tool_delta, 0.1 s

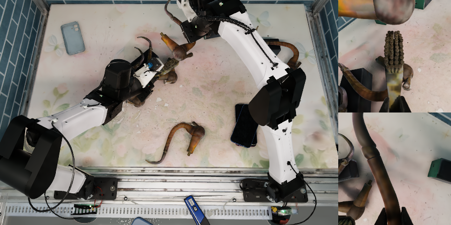R 61 680 526, -24 87 43, 85 -2 52, 18. L -60 737 390, 58 54 61, 62 19 -76, 14. Camera 843, -1 94 34, 100 1 0

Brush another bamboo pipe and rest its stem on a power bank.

R500500500500500500482 L517501491500502499486
